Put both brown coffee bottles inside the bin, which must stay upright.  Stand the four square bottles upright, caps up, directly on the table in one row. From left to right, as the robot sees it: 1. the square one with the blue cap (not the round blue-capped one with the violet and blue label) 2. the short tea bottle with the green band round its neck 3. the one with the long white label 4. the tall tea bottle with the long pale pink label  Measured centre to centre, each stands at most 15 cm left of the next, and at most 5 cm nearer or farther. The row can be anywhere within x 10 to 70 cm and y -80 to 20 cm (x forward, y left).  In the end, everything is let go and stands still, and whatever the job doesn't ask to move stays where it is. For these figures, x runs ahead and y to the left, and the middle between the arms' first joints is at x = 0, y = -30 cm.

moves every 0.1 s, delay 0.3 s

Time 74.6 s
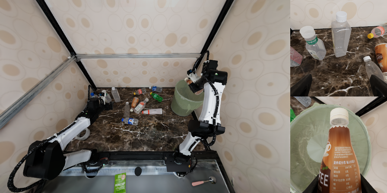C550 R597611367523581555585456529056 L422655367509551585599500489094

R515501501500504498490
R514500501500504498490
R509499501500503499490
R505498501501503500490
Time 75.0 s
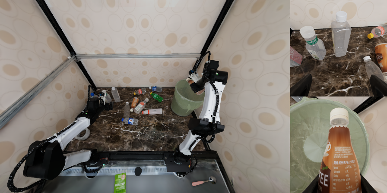C550 R600612368524581554586456527056 L422655367509551585599500489094

R503498500
R503499498
R503499498
R503499498
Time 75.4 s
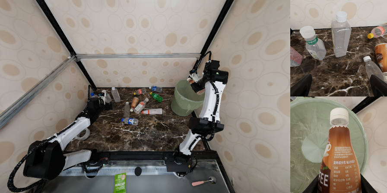C550 R601612368525581554586456526056 L422655367509551585599500489094

R503499499
R503499499
R503499499
R503499498
R503499499
R502499499
R502499499
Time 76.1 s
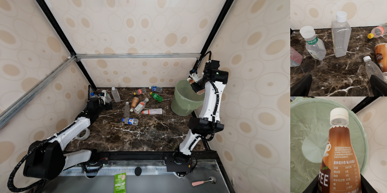C550 R601612368525581554587457525056 L422655367509551585599500489094

hold
hold
hold
hold
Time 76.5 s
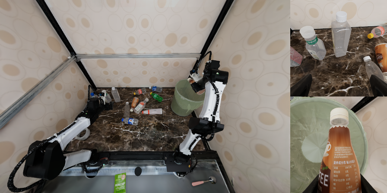C550 R602612368525581553587457524056 L422655367509551585599500489094

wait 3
R499498500
R503504500495497494490
R506511500489495488490
R507522504483492485490
R506534509477490484490
R501547512477490492490
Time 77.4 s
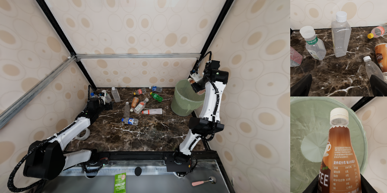C550 R603612368528581552585454525056 L422655367509551585599500489094

R498552511478492499490
R497553506481494504490
R496542504485495505490
R496543506488498508490
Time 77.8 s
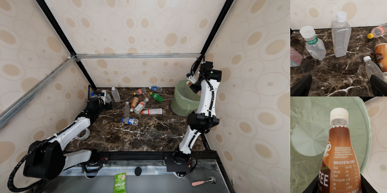C550 R605623371533586540578452539056 L422655367509551585599500489094

R496546509491500511490
R497553511491502515490
R498547510493503513490
R498547509493504514490
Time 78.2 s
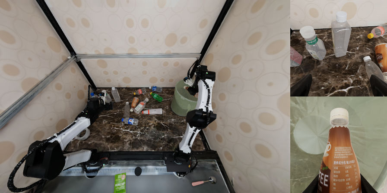C550 R605633373528591531579460546056 L422655367509551585599500489094

R495549505493504515490
R494553504492505517490
R495543502493504514490
R494544502493504513490
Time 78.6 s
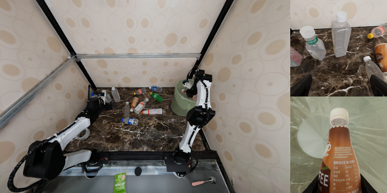C550 R606646376519595525585472544056 L422655367509551585599500489094

R492546500493503513490
R492551499492503513490
R493553497493505513490
R494550496494505512490
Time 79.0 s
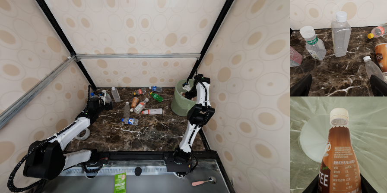C550 R606656376511597520589482541056 L422655367509551585599500489094

R493538496495504510490
R493529498497503508490
R493526498498502506490
R492528495496501506490
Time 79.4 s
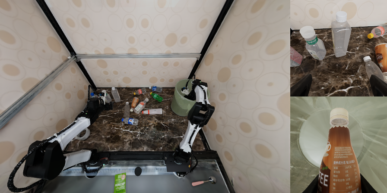C550 R606669375503599514592492538056 L422655367509551585599500489094

R493520494497501505490
R494514496498500504490
R494513495497499504490
R494512493496499504490
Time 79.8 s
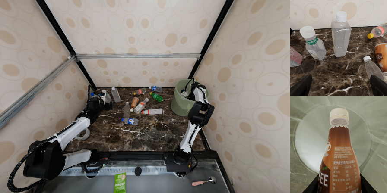C550 R605677375500599513593495535056 L422655367509551585599500489094

R493512493496498503490
R493514491495498503490
R493512491495498503490
R494507493495498503490
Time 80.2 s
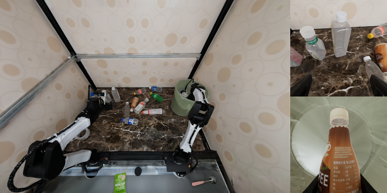C550 R605679375500599513593495535056 L422655367509551585599500489094

R494505494496498503521
R495504495496498502521
R495504495496498502519
R495504495496498502500
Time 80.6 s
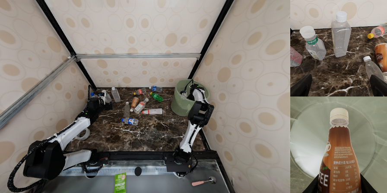C550 R605680374500599513593495535057 L422655367509551585599500489094

R495504495496498503500
R495504495496498502500
R495505495496498502500
R495507495496498503500
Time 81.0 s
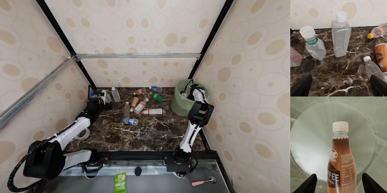C550 R605680375500599513593495535075 L422655367509551585599500489094

R495506496497498502500
R496504498
R497501500
hold
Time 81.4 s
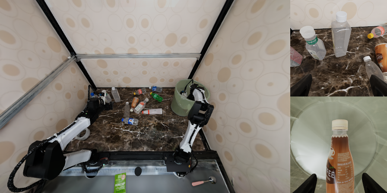C550 R605681374499599510593497537075 L422655367509551585599500489094

hold
hold
hold
hold
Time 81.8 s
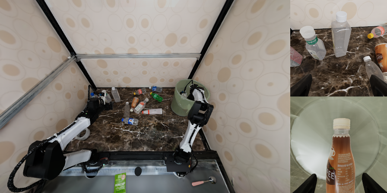C550 R605681374499599510593498537075 L422655367509551585599500489094

R497476499502503502500
R493451498504506505500
R494434509512508503500
R496429518519509501500
R498427518523511499500
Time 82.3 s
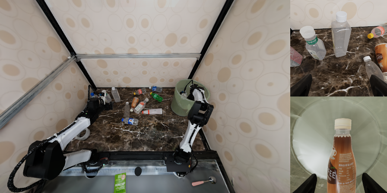C550 R604678374497599511593499537075 L422655367509551585599500489094

R500421519526513497500
R503413514526518495500
R506409509525522494500
R505409497523525495500
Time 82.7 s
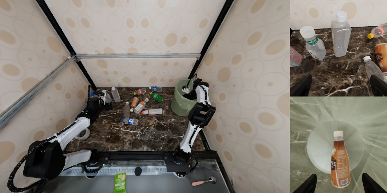C550 R603661378498597526596495528075 L422655367509551585599500489094

R503411486521527495500
R494416482520526497500
R487417485522523498500
R469425500524517502500
